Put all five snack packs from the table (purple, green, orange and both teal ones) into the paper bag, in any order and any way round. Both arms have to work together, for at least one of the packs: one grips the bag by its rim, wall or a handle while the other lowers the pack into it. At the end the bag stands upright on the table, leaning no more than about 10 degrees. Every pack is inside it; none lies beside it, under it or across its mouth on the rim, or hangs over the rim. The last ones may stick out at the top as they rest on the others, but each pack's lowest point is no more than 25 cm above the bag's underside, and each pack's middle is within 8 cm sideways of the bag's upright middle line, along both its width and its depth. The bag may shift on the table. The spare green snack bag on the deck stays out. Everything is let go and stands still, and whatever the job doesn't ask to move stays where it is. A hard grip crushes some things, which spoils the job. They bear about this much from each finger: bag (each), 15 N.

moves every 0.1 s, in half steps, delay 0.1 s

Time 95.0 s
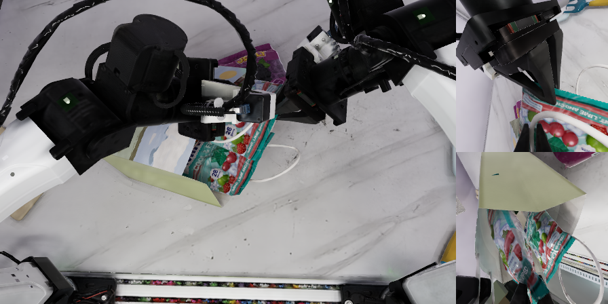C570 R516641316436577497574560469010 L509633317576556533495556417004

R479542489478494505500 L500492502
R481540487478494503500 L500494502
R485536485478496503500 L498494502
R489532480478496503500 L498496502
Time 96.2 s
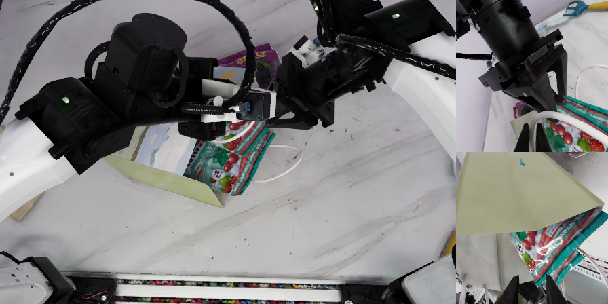C570 R513646315434574489573560467027 L509632317576556533496555417004

R504502496 L500496502
L500496502
L500496502
L500496502
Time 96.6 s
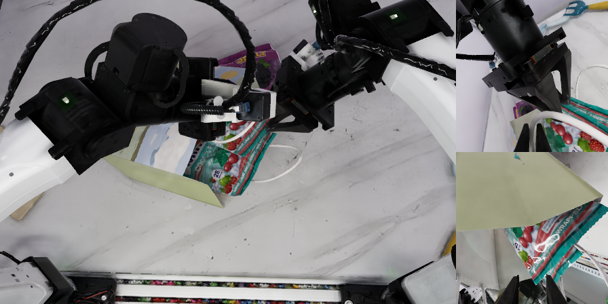C570 R513647314434574487573559466027 L509632317576556533496555417004

R500498504 L498496502
L498496502
R500498504 L498496502
L500498504
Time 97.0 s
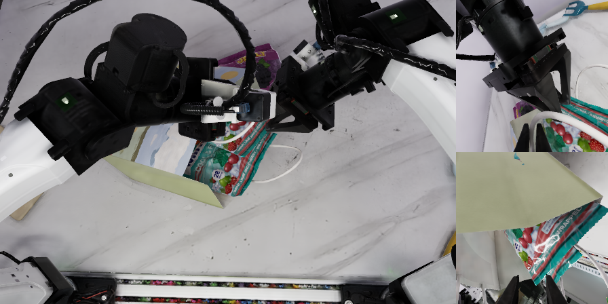C570 R513647314434574487573559465027 L509632317576556533496555417004

L500498504
R500498504 L500498504
R522480499 L500498504
R544464494
R564458497506502498500
R576460500510506494500
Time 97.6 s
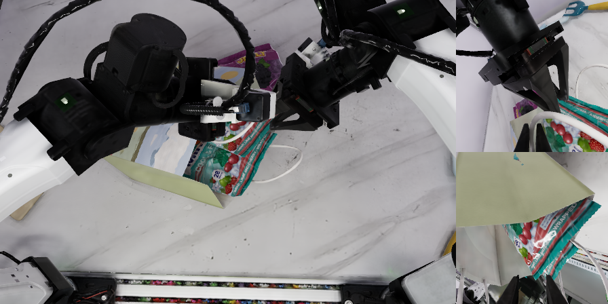C570 R516645315435575487573558464027 L509632317576556533496555417004

R561486513517514487500
R545508528527520483500
R534524546533528480540
R529538563535536478540
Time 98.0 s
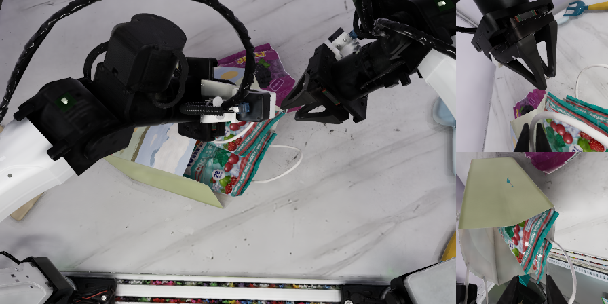C570 R525644317439579497574556461036 L509632317576556533496555417004

R524540577535544480534 L492492508500498496500
R518538583537546484514 L485488513498500494500
R514536583539548488508 L463474524491500484500
R512534584542550492500 L445462533487502477500
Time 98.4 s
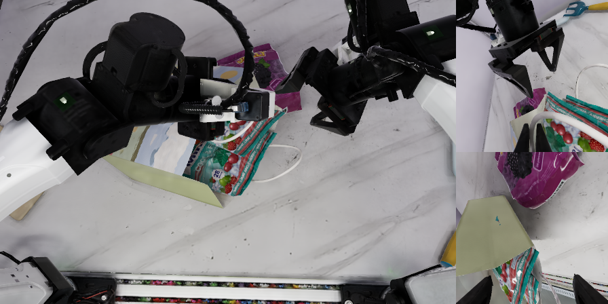C570 R529653325449585516572552453079 L508631318577555533497555416004

R508530576540548496500 L434456539485502473500
R503522570540546498500 L434458537483506471500
R501512566538542502500 L443462527481510471500
R499514556536540504500 L443464523481512471500
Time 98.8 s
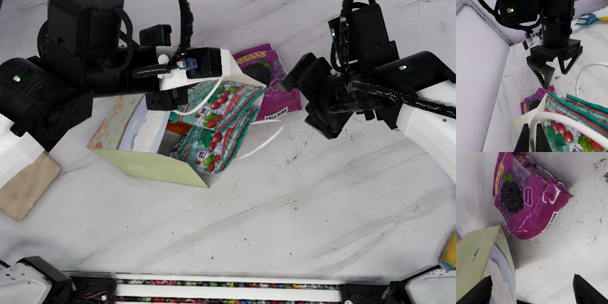C570 R529663331459585534565553445079 L497625326582546533507550413004

R498516550536538506500 L443464523479514469500
R496520542534538506500 L441464523478516467500
R498502538530528507500 L466474510481516473500
R496500536533530510500 L472482505481518473500
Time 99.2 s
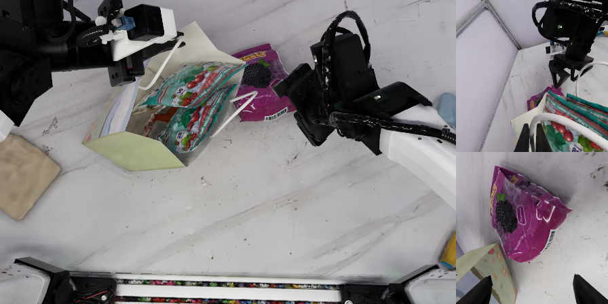C570 R529672334466582546556557440079 L485620334586538533515544411004

R495504532535532512500 L476486503479518473500
R493516520531532513500 L474486505479518473500
R495502522529526513500 L478486509483514477500
R495488528533528516500 L490484500487514481500
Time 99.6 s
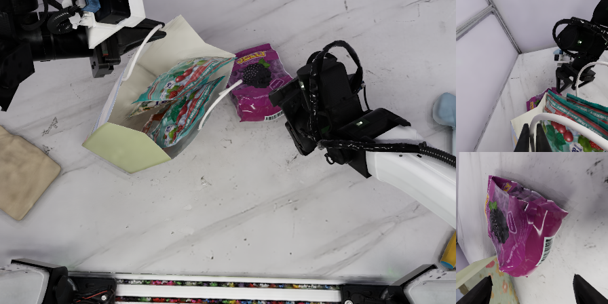C570 R527679334470578555548562438079 L479620337590532530517537409004

R495488526533528516500 L502484492489516482500
R495494516531526517500 L504486490487516485500
R497492516529524517500 L502490492487514487500
R499486516531526521500 L502494492487512487500
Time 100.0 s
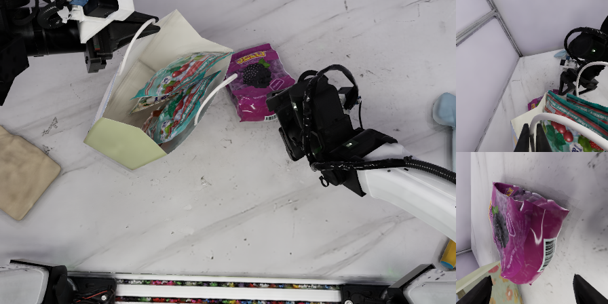C570 R526681335472571565539570440079 L478618338591529529517537409004

R497484514535530524500 L502496490485512489500
R496484510531526523500 L504496490485512489500
R498478510531526525500 L504498490485512489500
R503470512531526527500 L503500488488510491500
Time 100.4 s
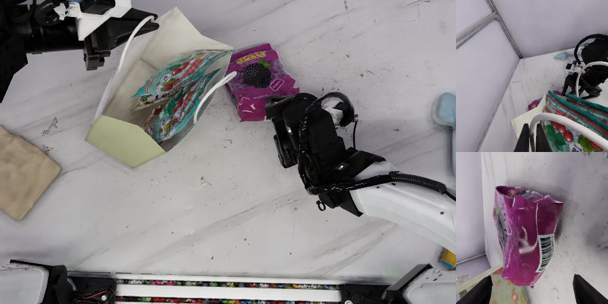C570 R524683334473562573527578444079 L477618338592528528517536408004

R505470512527520521500 L505498488490508492500
R507474512521514513500 L505498488492508494500
R509474516516512509500 L504500490494506496500
R509480512512508505500 L502502494
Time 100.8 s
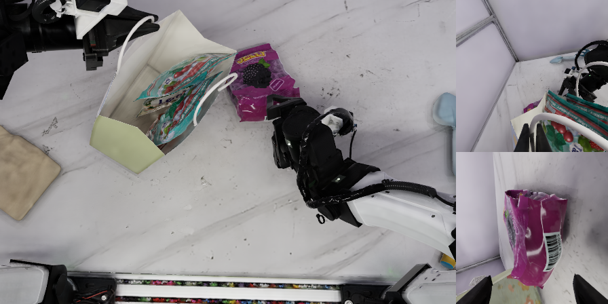C570 R524682334474554580517584449079 L478617337594526524515532406004

R508486508510508504500
R508488506508506504500
R508492504506504502500
R504494502
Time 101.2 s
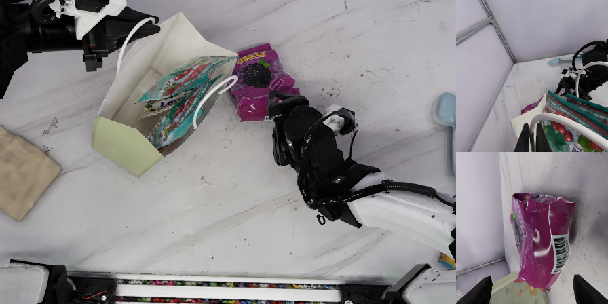C570 R524680335475551582515586451079 L478617336594525522514531406004

R502494502
R502496500
R500498500
hold
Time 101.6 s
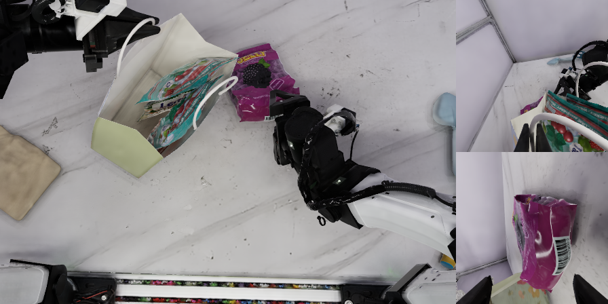C570 R525680335475550583514587452079 L478617336594526522514530406004

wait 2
R491514524
R484530547
R479536555
R473518569
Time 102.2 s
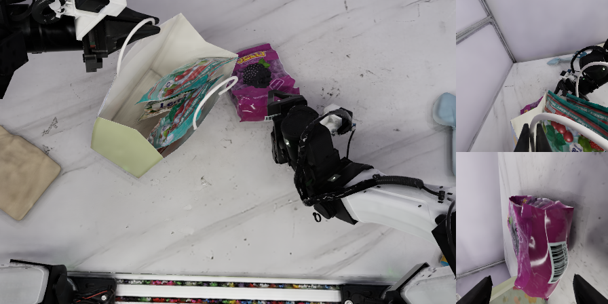C570 R524684338477552582515585450079 L478617336594526522514530406004

R467492576506496504500
R464480578508496506500
R467484570506496504500
R478496543
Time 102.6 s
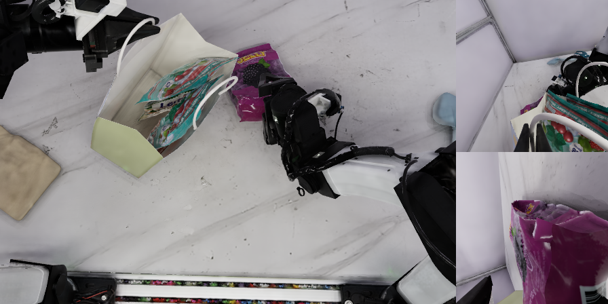C570 R521685349477550583513587452079 L478617336594526522514530406004

R485500527
R496500498
R503500478
R518504465
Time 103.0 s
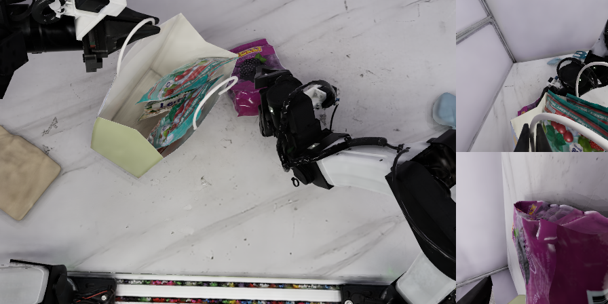C570 R519685351477550584513587452079 L478617336594526522514530406004

R532504456
R525512479
R514524499504494504500
R505522512504494504500
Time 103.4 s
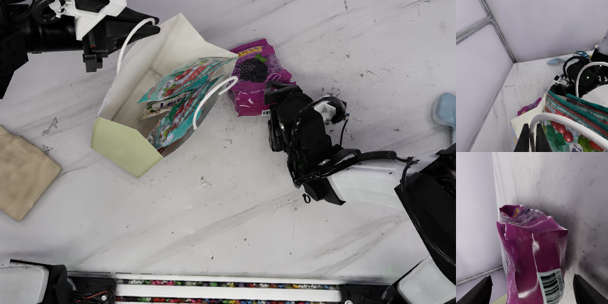C570 R524689345477551583514586451079 L478617336594526522514530406004

R497524516502494500500
R489520519500494500500
R485512527
R484506535
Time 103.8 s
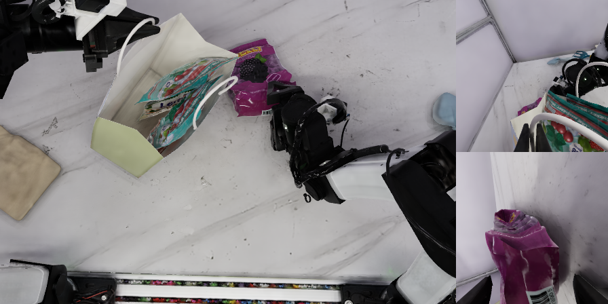C570 R525691347477550584513587452079 L478617336594526522514530406004

R486508533
R489508523
R489510517498494498500
R491510516498494498500
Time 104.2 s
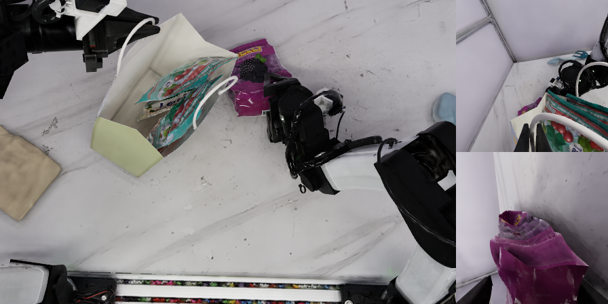C570 R523691351476548584512587453079 L478617337594526522514530406004

R489510521498496498500
R489508525
R491508518
R493508514496496498495
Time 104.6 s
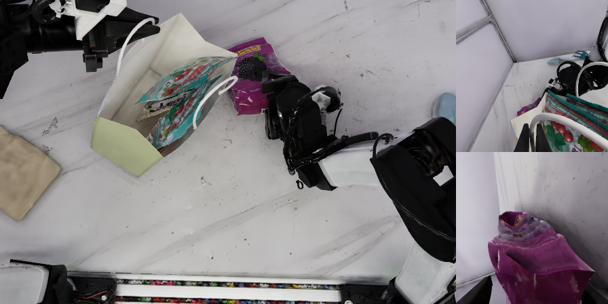C570 R523691353476548584512588453079 L478617337594526522514530406004

R494508510496496496495
R494506510496496498495
R494506510498496498495
R494506510498496498495
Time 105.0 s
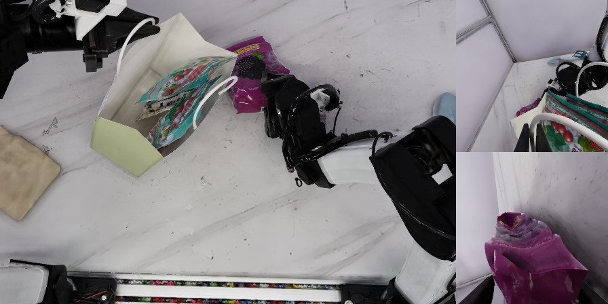C570 R522692354476549584512587452074 L478617337594526522514531406004

R494504508498496498495
R494502506500496498495
R496502502500498500495
R498502502500498500495
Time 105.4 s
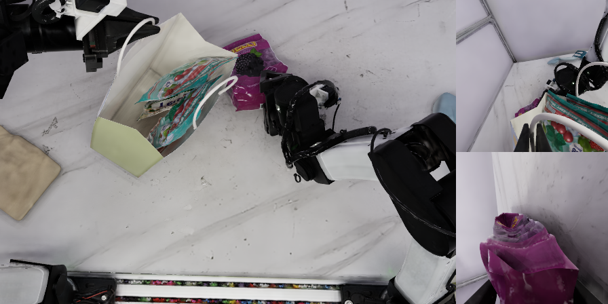C570 R522692355475550583514587452067 L478617337594526522514531406004

R498500502500500500495
R500498502500500500495
R500498502500500500495
R500498502500500500495
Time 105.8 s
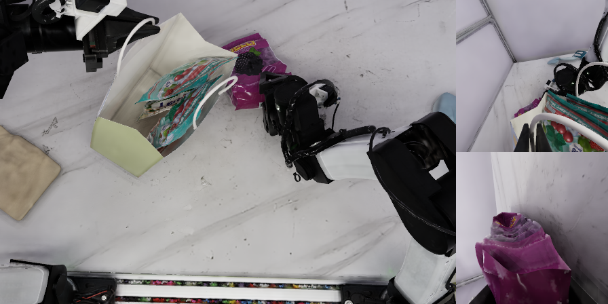C570 R522693355475550583514586452061 L478617337594526522514531406004

R500498500500500500495
R500498500500500500495
R500498500502500502495
R500498502502500502508
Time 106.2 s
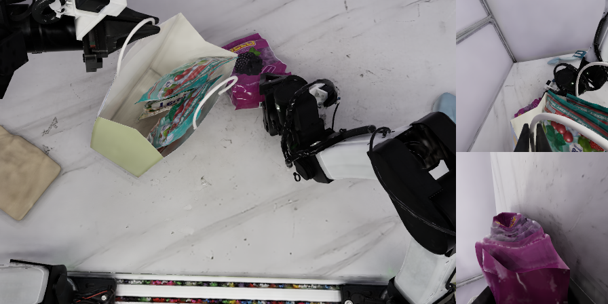C570 R522693355475551583515586452059 L478617337594526522514531406004

hold
R502470500
R504442500
R516416497
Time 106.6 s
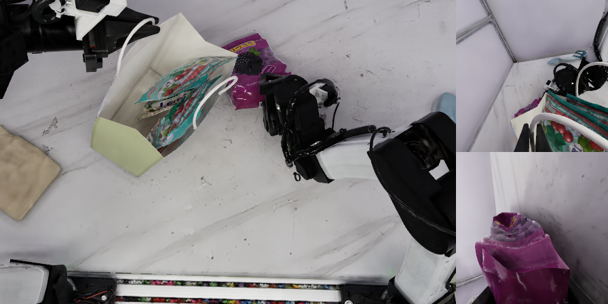C570 R522693355475551582515586451058 L478617337594526522514531406004

R524392497504502500500
R528382499506502502500
R524382505508502500500 L504500498
R522392507506502496500 L508500496502500502500
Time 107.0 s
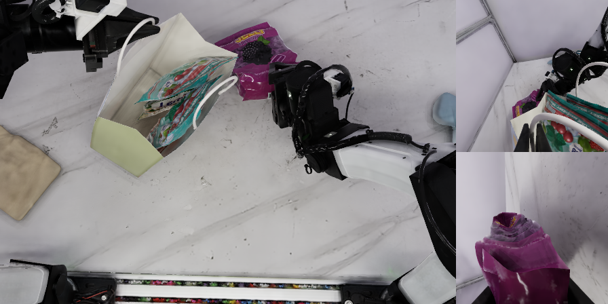C570 R526680355476551583515586451058 L478617337594526522514531406004

R520398509504502492500 L510500494502500504500
R514424505504500494500 L510500494
R520422497504502492500 L516500489504500506500
R526416493504502492500 L523500483504500506500
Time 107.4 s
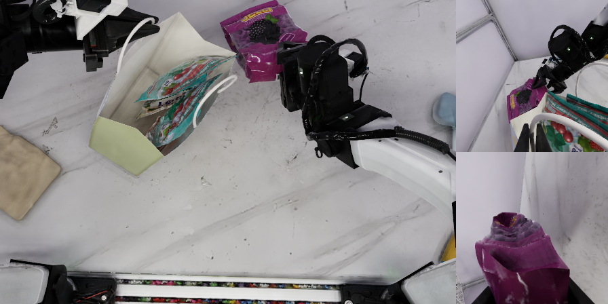C570 R528668356478551583517586452058 L478618337593527524515531406004

R530396493506502492500 L529498477506502508500
R524404497510502496500 L521496479506502506500
R524400489510502496500 L521496475508500508500
R525408479506502494500 L525496473508498510500
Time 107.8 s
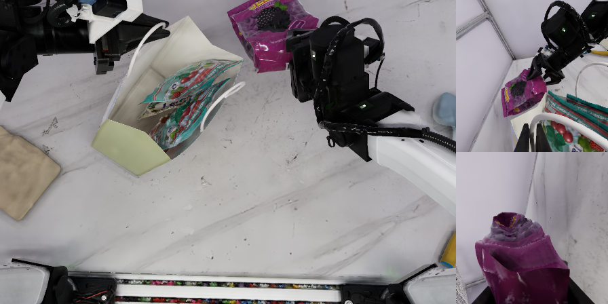C570 R532657356480551584520586452058 L481619336593529523513533406004

R531400475504502492500 L530498467511498512500
R527412481506502494500 L523498473508500510500
R527408473508502494500 L523502473510498510500
R526414463504500492500 L525508473511498512500
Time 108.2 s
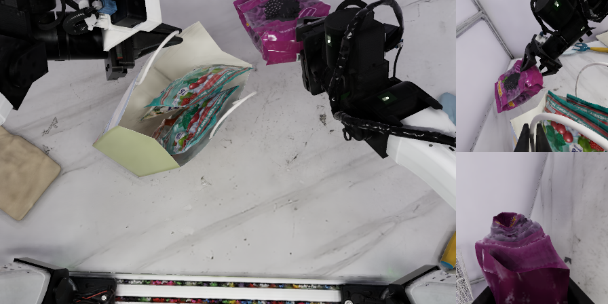C570 R535647354481552583524585453058 L486619333592533523511536407004

R532406452502498490500 L535510468515498515500
R526418465506500494500 L525508471513498511500
R526418455506498494500 L523514473513496511500
R525428445502496492500 L523520475513496513500
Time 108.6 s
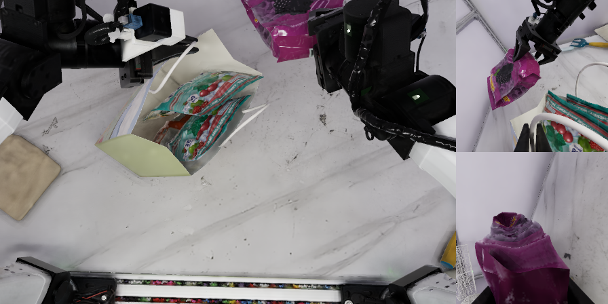C570 R537637349482553583528584453058 L491620329590537523507540409004

R527422435498494490500 L531522473515494517500
R520430449502494494500 L525514479513496513500
R517432439502492494500 L521516479513496513500
R517446427498488494500 L519520481515494513500
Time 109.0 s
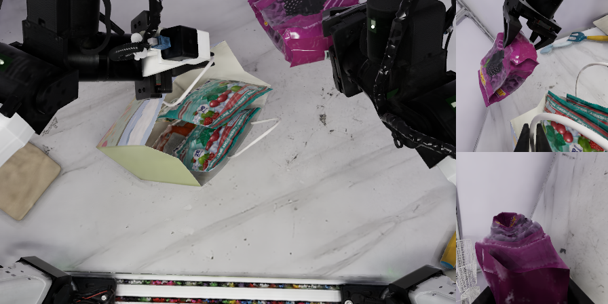C570 R541628342482555582533581452058 L496622326588542524504543410004

R516444415494484492500 L525524479515494517500
R513448433498488496500 L517522483513494513500
R507452428496484496500 L514522489513494511500
R504466418492480494500 L512522489513492511500
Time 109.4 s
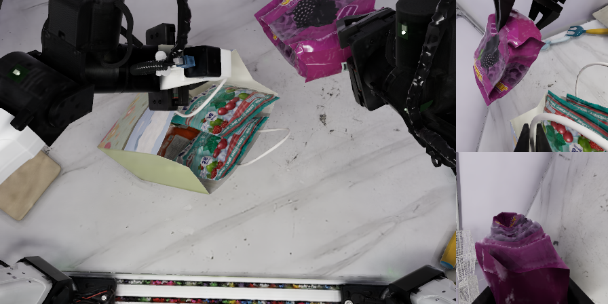C570 R543621333480558579539579452058 L501624322585546525501547412004

R503470402486476493500 L515526487513492513500
R495472390484470493500 L512524491513492511500
R487478384482466495500 L504522498510492510500
R485492401482468495500 L498518502508492508500
